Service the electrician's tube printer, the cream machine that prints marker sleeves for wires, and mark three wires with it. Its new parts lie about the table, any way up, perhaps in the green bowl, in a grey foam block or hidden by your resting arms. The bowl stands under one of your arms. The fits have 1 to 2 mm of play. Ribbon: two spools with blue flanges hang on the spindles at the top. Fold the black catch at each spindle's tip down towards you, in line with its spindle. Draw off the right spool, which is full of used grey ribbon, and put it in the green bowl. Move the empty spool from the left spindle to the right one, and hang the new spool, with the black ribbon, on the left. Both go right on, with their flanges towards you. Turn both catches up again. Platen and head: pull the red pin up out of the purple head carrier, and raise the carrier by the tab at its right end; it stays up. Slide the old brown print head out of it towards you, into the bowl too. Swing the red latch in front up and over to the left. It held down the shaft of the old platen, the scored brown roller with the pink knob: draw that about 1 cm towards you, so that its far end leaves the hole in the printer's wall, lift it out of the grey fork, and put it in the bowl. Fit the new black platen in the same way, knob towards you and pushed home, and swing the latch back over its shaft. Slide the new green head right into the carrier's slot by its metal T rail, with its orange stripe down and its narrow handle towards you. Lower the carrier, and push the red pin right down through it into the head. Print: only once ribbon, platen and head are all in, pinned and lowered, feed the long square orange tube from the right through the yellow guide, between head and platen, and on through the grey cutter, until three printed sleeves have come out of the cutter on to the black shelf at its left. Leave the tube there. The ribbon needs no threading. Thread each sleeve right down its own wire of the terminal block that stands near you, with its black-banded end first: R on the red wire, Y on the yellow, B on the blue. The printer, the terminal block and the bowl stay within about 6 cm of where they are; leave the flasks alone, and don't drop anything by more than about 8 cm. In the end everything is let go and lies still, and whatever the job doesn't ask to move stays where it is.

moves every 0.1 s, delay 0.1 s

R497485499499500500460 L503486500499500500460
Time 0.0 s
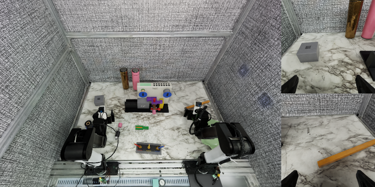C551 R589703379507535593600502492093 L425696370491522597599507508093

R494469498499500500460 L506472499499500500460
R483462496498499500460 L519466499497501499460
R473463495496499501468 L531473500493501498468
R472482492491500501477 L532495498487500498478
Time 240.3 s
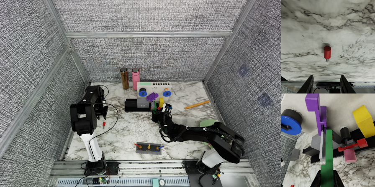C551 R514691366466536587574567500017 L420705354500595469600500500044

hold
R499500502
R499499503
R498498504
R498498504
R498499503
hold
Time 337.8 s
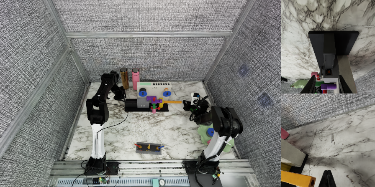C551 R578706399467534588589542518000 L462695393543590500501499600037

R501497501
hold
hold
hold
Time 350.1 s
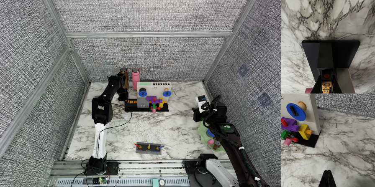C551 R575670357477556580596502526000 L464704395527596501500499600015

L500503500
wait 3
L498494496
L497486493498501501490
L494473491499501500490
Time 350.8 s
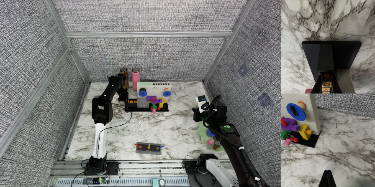C551 R575670357477556580596502526000 L464705394527596500500500600015

L492460491501501500490
L500465480502505500490
L510470467501509500490
L512474463502509500490
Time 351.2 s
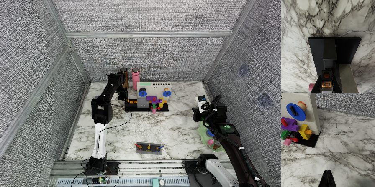C551 R575670357477556580596502526000 L464700393527596499501501600015

L518484466504510499490
L519497470505510498490
L518507475506510498490
L520512480509510497490
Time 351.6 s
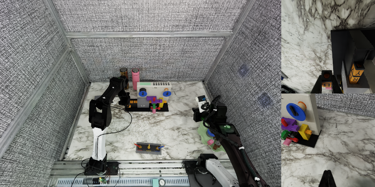C551 R575670357477556580596502526000 L468700378525596491511506599015

L523513485512511496490
L522506492513509496490
L518508498512507496490
L513513501510505496490
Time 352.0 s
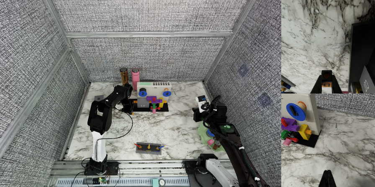C551 R575670357477556580596502526000 L474709369525596490521505598015

L507519501507503497490
L504522502506502498490
L504514504506502498490
L503510503504501498490
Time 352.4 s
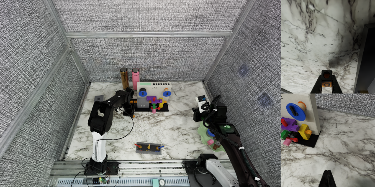C551 R575670357477556580596502526000 L475717367525596492524502597015

L503507503503501499490
L502507501
L501506499
L501505498
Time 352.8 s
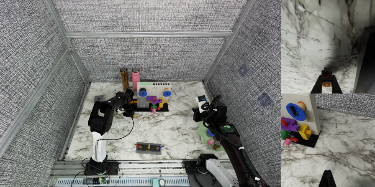C551 R575670357477556580596502526000 L476719368526596494524499597015

L501502499
L501501499
L501501498
L501501498
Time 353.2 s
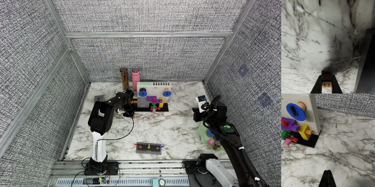C551 R575670357477556580596502526000 L476720368526596495524499597015

hold
hold
L501499500500501499528
L500499500500501499528
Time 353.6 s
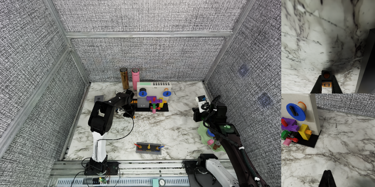C551 R575670357477556580596502526000 L476720368526596494524499597018

L500500500500501500521
hold
hold
hold
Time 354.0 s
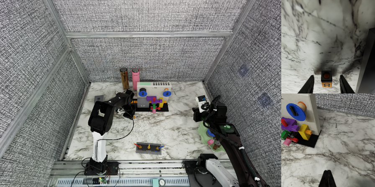C551 R575670357477556580596502526000 L476720368526596494525499597041

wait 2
R485505501499495499500
R471510503499491499500
R459514504498487498500
R471512503498491499500
R472515503498492499540
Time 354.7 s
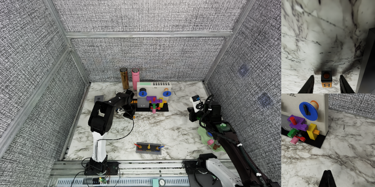C551 R566671358470557576593500537000 L476720368526596494525499597041

R469516503498491499540
R459519504498487499528
R471518502497491499500
R472517502498491499500
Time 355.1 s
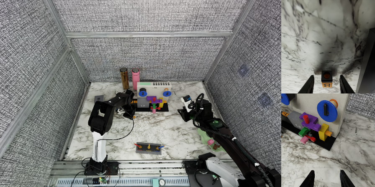C551 R555675360462559571588500548040 L476720368526596494525499597041

R468517502498490498500
R459519502498487498500
R469515501498490499500
R470510503500490499500 L500490501
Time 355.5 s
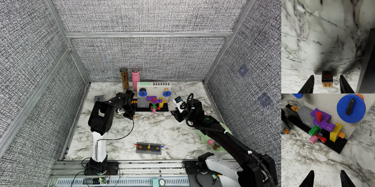C551 R545680360455562564582500557041 L476720367526596494525499597041

R465507505501488499500 L499482501
R456510505500485499500 L498474501
R466508503500488499500 L497478500
R467507502501488500500 L494474507501497500500
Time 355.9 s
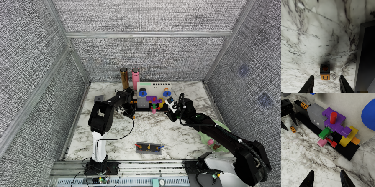C551 R534685362450564558576500565041 L476717368526596493525500597041

R463506501501486500500 L491469515501494499500
R454509502500483500500 L490463523502492499500
R464508500499486500500 L489473518501493500500
R465509499499486500500 L487481515497491501494
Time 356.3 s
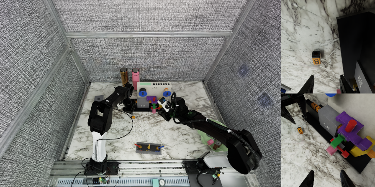C551 R524688364444565552568499574041 L476707375527596498523495597041

R462509499499485500500 L486486515495490501494
R453512499499482499500 L485482523495488501500
R464511497499486499500 L486485517497490501500
R465511496498486499500 L486485511495491501500
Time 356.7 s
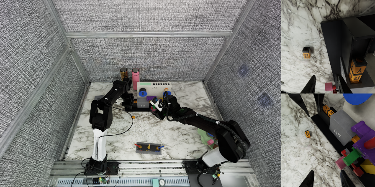C551 R512691366439566544558499582041 L474701383528596500516495599036

R464511496498485499500 L486487505493491502500
R456514498497482499500 L486485509493489502500
R467515493497485499500 L487490505494491502500
R468517491496485498500 L489497506495492501500
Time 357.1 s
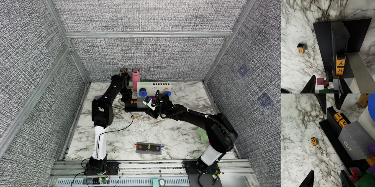C551 R501693368434566537548498588041 L472695388527596500509497600036

R467517491496485497500 L492503509497493501500
R461517493496484497500 L494505515499494501500
R468519490495485497500 L495504514500494501500
R478523488495488497500 L494502509500495501500
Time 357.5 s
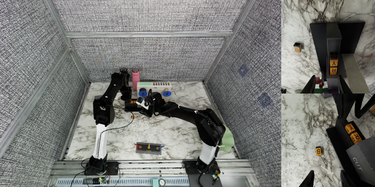C551 R489695370431566529537498593041 L471695391527596500505499600036

R485524488495491497500 L493501503499496501500
R488524489495493497500 L493501501499496501500
R488521489495493498500 L493501502499497500500
R490517490496494499500 L493501502499497500500
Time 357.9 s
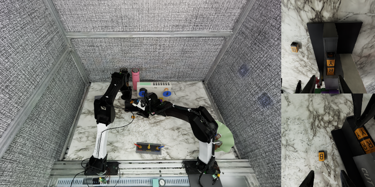C551 R485700369431568524531499595041 L471695392527596500504499600036

R491515490496494499500 L493501502500497500500
R491514490497495499500 L494502502
R489514491497495499500 L497502501
R489515491497495499500
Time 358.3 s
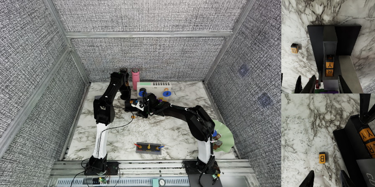C551 R483702369431569522529499596041 L470696393527596500501499600036

R491513492497495499500
R495511491497496499500
R496509491497496500500 L501497501
R497508490497496500500 L501496500
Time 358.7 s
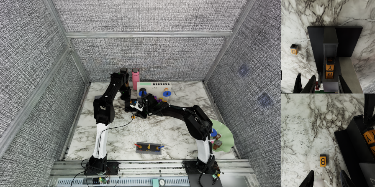C551 R481704370431569521528499596041 L470697393527596500501500600036

R497508490497496500500 L500496500
R497508490497496499500 L500496500
R498509491497497499500 L500496500
R499508493498498499500 L500495500
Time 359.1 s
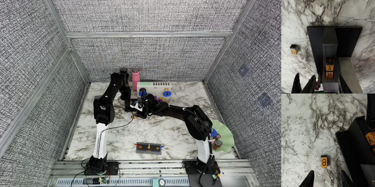C551 R480704369430569519527500596041 L470697393527596500501500600036

R501505495 L500496500
R502503497 L500496500
R502503498 L500496500
R502503498 L500496500
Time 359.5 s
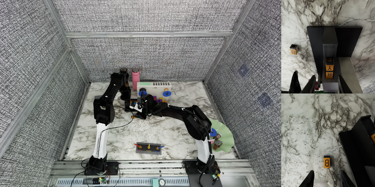C551 R480705368430569518525501597041 L470697393527596500501500600036

R502503498 L500496500
R502503498 L500497500
R502501499
hold
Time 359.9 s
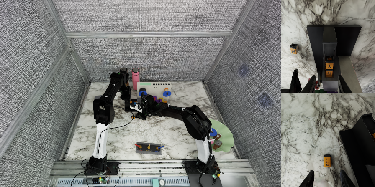C551 R480706367430569517525501597041 L470696393527596501501499600036

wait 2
R496506502
R491512504501499501500
R487520505
R485522507
